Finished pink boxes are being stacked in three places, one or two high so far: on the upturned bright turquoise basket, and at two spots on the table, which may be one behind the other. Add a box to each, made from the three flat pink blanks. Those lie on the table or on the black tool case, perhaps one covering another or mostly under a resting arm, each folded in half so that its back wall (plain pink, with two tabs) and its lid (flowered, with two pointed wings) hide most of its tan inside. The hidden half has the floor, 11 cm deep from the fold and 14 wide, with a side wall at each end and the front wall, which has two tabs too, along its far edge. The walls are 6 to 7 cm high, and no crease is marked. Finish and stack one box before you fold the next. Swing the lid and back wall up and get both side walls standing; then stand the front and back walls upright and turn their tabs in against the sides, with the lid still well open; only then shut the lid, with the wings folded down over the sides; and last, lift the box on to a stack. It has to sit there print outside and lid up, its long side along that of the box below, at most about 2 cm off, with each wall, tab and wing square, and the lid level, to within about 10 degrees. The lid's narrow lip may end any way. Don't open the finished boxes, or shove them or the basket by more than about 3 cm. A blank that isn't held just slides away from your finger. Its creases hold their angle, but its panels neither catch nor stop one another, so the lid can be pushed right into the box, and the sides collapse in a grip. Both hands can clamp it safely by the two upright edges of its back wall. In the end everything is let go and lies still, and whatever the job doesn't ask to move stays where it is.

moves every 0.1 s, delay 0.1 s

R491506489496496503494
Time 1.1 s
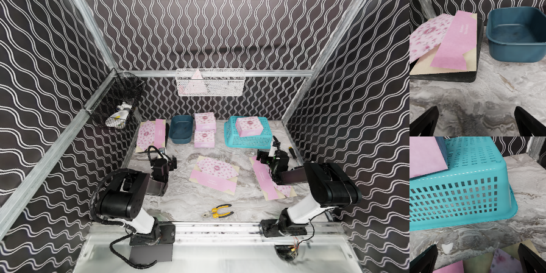C552 R596687367508543590598511486093 L440687357482541589598509516093

R482511477492493505494
R480513473490492506500
R475504472488489509494
R473499472486487511494
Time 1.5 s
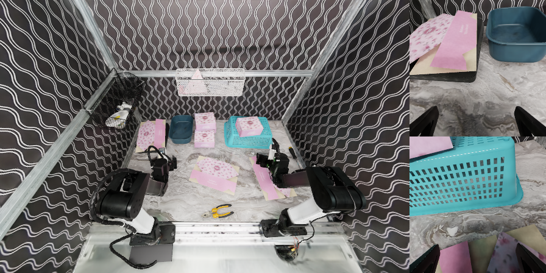C552 R593690362502550587599513490086 L440687357482541589598509516093

R470497468483485512491
R469499466481484513494
R468501465478483513491
R468499466478483514493
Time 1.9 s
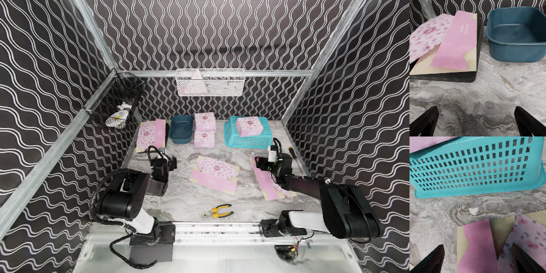C552 R585687353485559579597523501076 L440687357482541589598509516093

R468497466478483514490
R468496465479483514494
R468495464479483513491
R468494464480482513494
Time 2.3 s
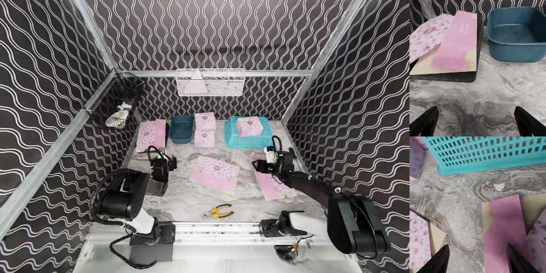C552 R577687345466570563593536510064 L440687357482541589598509516093

R469491465480482513491
R468490465481481514493
R467491465481481514490
R467493463480481514494
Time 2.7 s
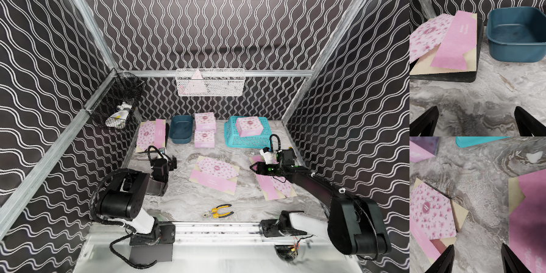C552 R569685337450574544586549515052 L440687357482541589598509516093

R467493462480481514491
R468490464481481514494
R476490473487486511500
R478490476488487511494
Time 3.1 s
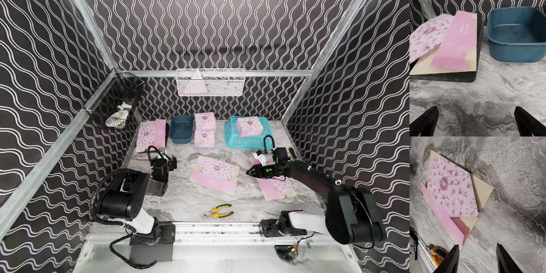C552 R561685329436574521577562517042 L440687357482541589598509516093

R480490478489489510494
R480490480489489510500
R483490483491490509500
R485490485492491508493
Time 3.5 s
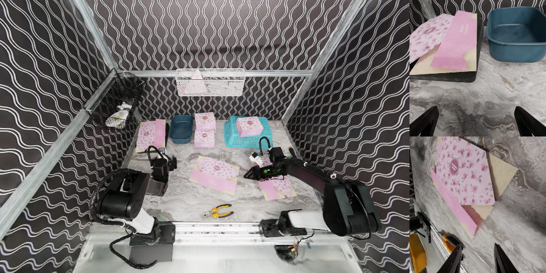C552 R556684323429570507570569517037 L440687357482541589598509516093

R486491487493492508493
R486491488493492508500
R487491489493493507500
R487491489493493507500
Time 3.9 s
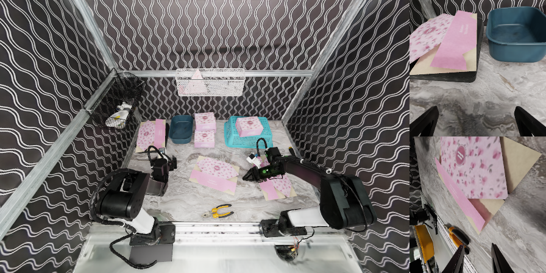C552 R553684321426567498566573516031 L440687357482541589598509516093

R487491490494493507500
R490491491495494507500
R492492493496496505500
R494491495498497505500
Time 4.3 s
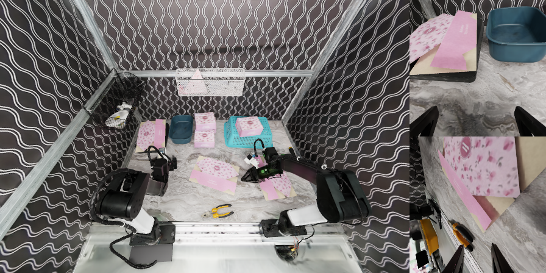C552 R551684319424565493563576516031 L440687357482541589598509516093

R495491496498498504500
R495491497498498504500
R495492497498498504500
R496493497499498503500
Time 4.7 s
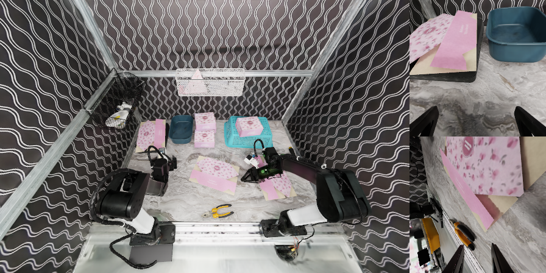C552 R550683319423563492562577516031 L440687357482541589598509516093

R497496497
R499498498
hold
hold
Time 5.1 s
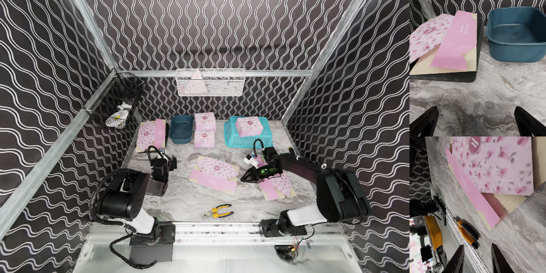C552 R549682318422561490560579517031 L440687357482541589598509516093

hold
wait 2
R499511504
R497519506
R497523508
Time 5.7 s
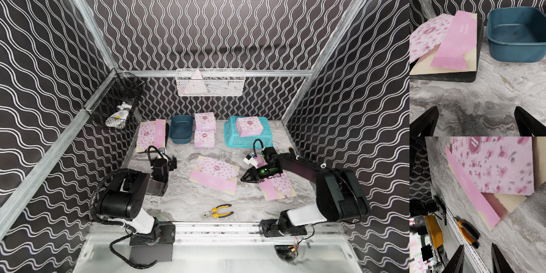C552 R549683318422561489559579516031 L440687357482541589598509516093

R497518506
R499516501
R499516497
R500517494
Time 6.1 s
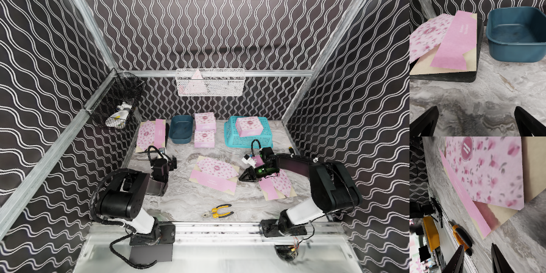C552 R548687321422561490559579518031 L440687357482541589598509516093

R500516493
R500514495
R500514495
R500514494
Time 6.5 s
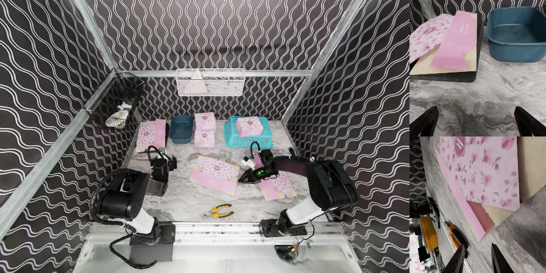C552 R548691320422561490559579518031 L440687357482541589598509516093

R500513494
R501509495
R501507496
R501506495
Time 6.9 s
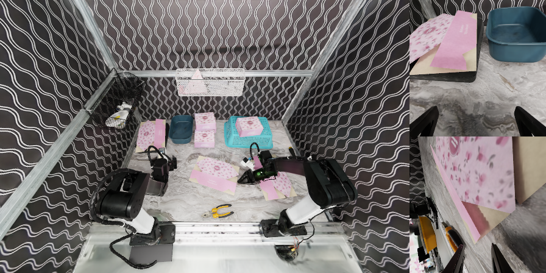C552 R548693320422561490559579519031 L440687356482541589598509516093

R501505495497501499500
R501505494497501499500
R501505494497501499500
R501505494
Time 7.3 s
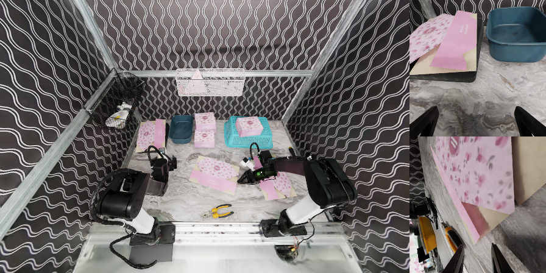C552 R548693320422561490559579518031 L440687356482541589598509516093

R501503496
hold
hold
hold
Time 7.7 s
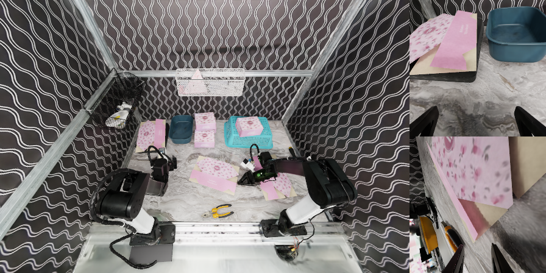C552 R548694318422561489559579516031 L440687356482541589598509516093

R500504500
R500506500
R500509500
R501510501
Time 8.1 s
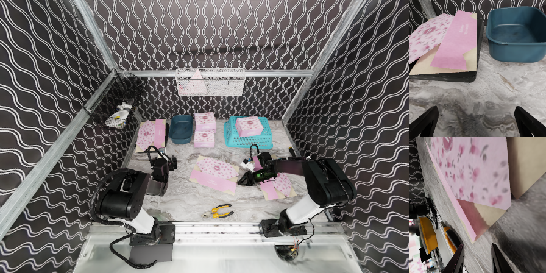C552 R548695318422561489559579516031 L440687356482541589598509516093

R500507501
R500507501
R501508501
R501511501
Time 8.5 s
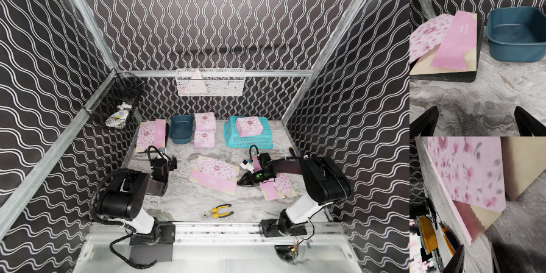C552 R548697318421560489559580516030 L440687356482541589598509516093

R500500500500500500500
R500500500500500500500
hold
hold
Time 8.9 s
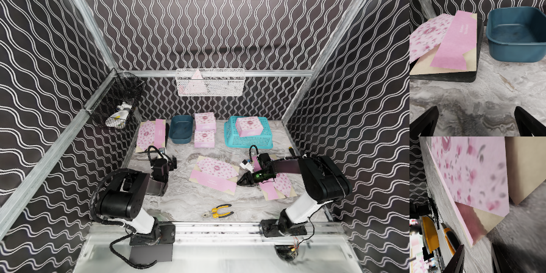C552 R547697319420558489557581516030 L440687356482541589598509516093

R501498498501500497500
R500496496501500495500
R500496497501500495500
R501496499502500496500
R503498501501501497500
R502499501
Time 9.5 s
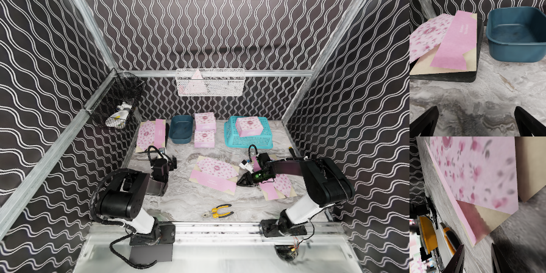C552 R546696318421561489559579517030 L440687356482541589598509516093

R502498501
R502498501
R501498501
hold
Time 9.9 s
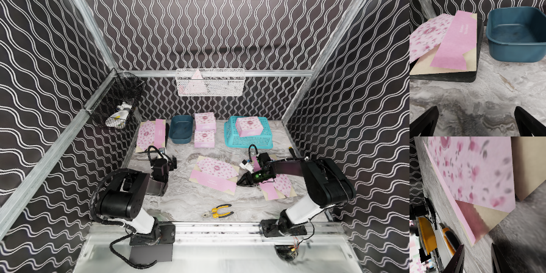C552 R547696318422562489560578516030 L440687356482541589598509516093

hold
hold
hold
R497500501
R493502502
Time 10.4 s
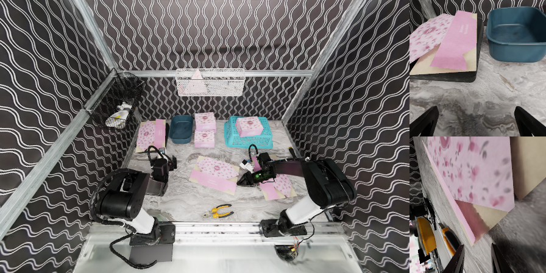C552 R547696318423562490561578516030 L440687356482541589598509516093

R488502501
R485502502
R483502502
R482501502
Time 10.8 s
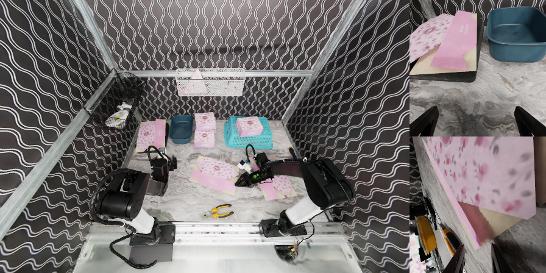C552 R543696317423562488561578516030 L440687356482541589598509516093

R488493498
R494484494
R496480496
R495481499
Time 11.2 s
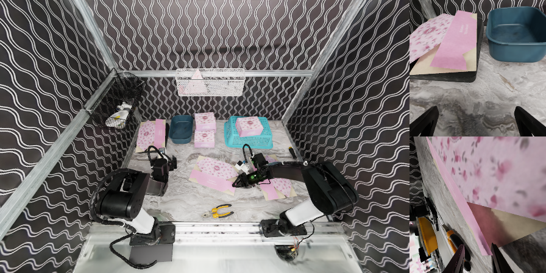C552 R540693315423562489560578517030 L440687356482541589598509516093

R494487500
R494490502
R493489506
R493489508
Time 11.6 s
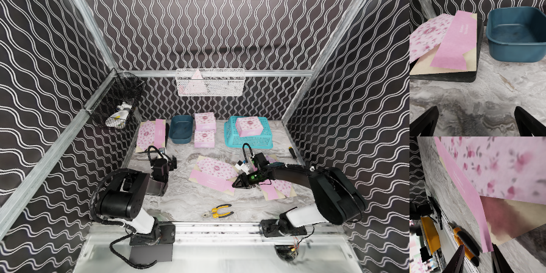C552 R539690313423563488561578515030 L440687356482541589598509516093

R495491508
R496493508
R499497508502500501494
R500499509503500501494
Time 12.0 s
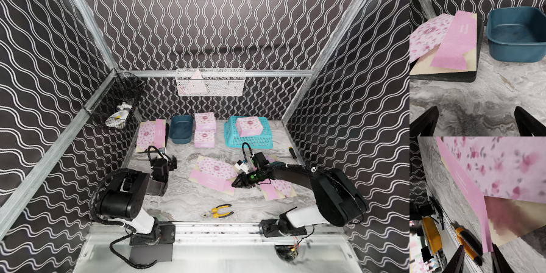C552 R538689313423563488561578514029 L440687356482541589598509516093

R502502510503500501500
R503504510503499501500
R504506510503499501500
R503506509503499501500
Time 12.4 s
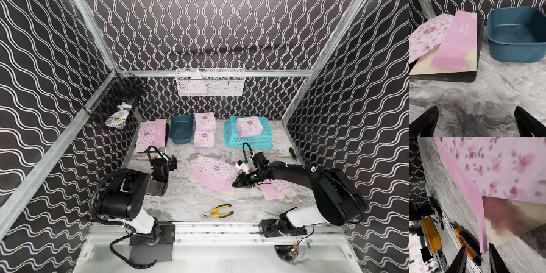C552 R539690313423563488562578514025 L440687356482541589598509516093

R501503508503499502500
R499501507503499502500
R499501507503499502500
R499501506502499502500
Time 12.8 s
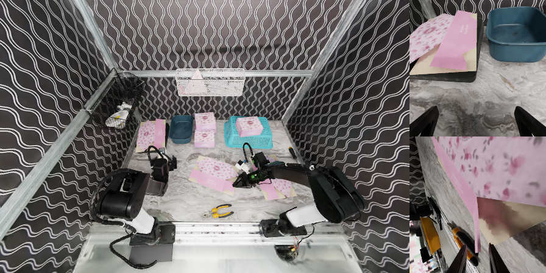C552 R540691314424563488562577515025 L440687356482541589598509516093

R499501506502499502500
R498500506
R498497505502499502500
R497496504
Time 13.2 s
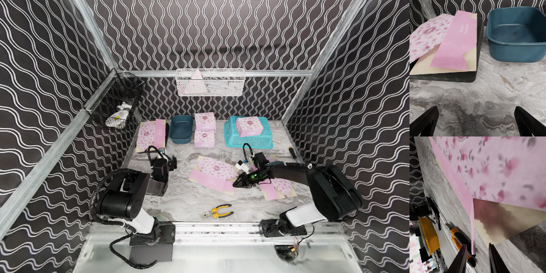C552 R540692314424563488562577515025 L440687356482541589598509516093

R498496503
R499498501
hold
hold
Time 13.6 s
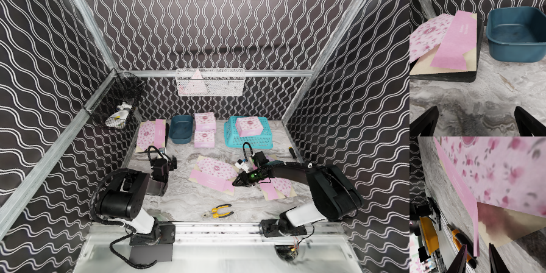C552 R539691316423562489560578517025 L440687356482541589598509516093

hold
hold
R497501500496501501500
R493501500492502502500
R491502500488502503500
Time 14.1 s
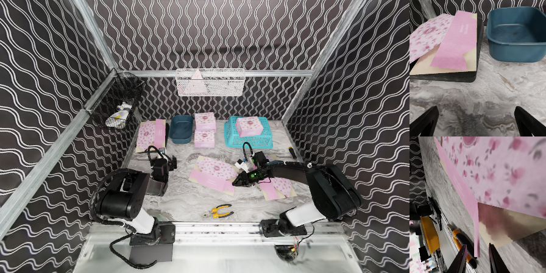C552 R539691316422562488560579516025 L440687356482541589598509516093

R490502500487503504500
R493501500490503503500
R496500500497502501483
R498499500504501499483
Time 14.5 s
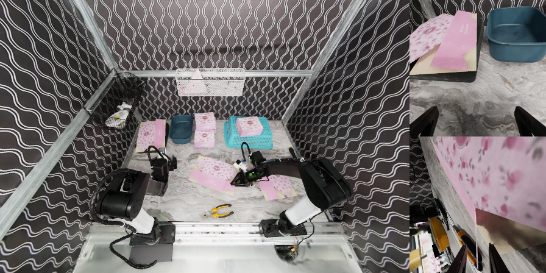C552 R537692316420558484558581507020 L440687356482541589598509516093

R498498499505501498492
R499498495504501498500
R500500494502501497494
R502503494500501497494
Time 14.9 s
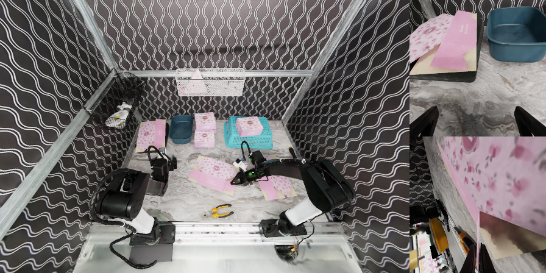C552 R536691317419558486557582510004 L440687356482541589598509516093

R502504495500501497500
R502504495500501497500
R502504495500501497500
R502503494504501496499
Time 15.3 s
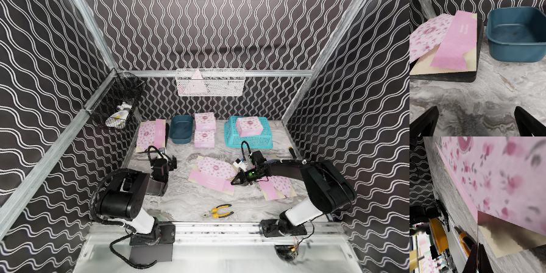C552 R536691317420558486557582510002 L440687356482541589598509516093

R501501493508501495499
R501502494507501495499
R502503498504501496499
R502504501502502497499
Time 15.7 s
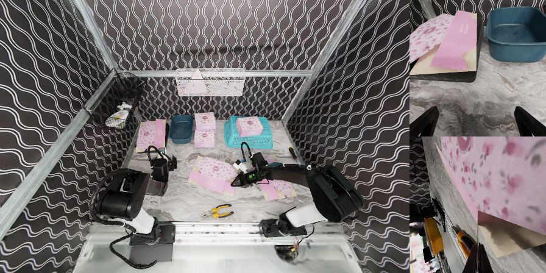C552 R536690315421560489559580515002 L440687356482541589598509516093

R502504502501501497499
R502505501501501497499
R503504501501501497499
R503504501501501497499
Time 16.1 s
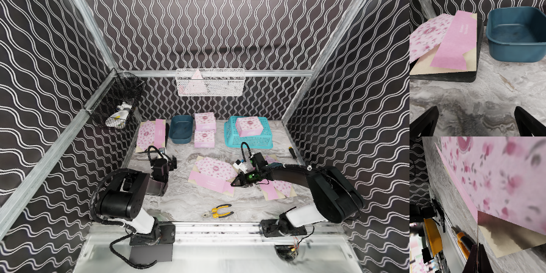C552 R536690315421560490559579516002 L440687356482541589598509516093

R502504501
R502504501
R502504501
R503504500
R503504500
R503503500
R502503500
R502503500
R502503500
R502503500
R502503500
R502503500
R502503500
R502503500
R502503500
R502503500
R502503500
R502503500
R505501501500498499499 L509508492495502494492
R509500501500496499499 L519516483490505489492
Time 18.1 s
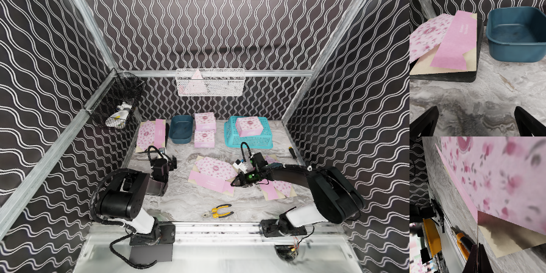C552 R536690315421561490559579516002 L440687356482541589598509516092

R510498506501493499499 L525511480486506484486
R510498508500490499499 L529503481485507481491
R509499510499489500499 L529497484483507480486
R510499509498489501499 L530497486481508480491
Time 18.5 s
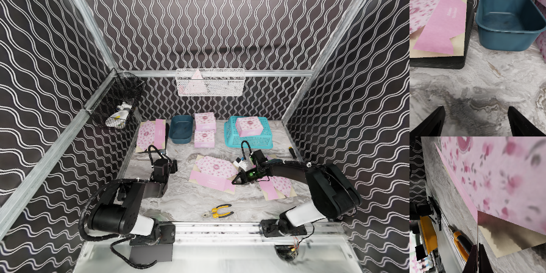C552 R538689318423562488559578522002 L445688352492552585599498510075

R511500508497489501499 L531500485479508479487
R511499507497489501499 L532502482478509479491
R510499507497489501499 L531502480478509479486
R510499506498489501499 L531499480479509479491
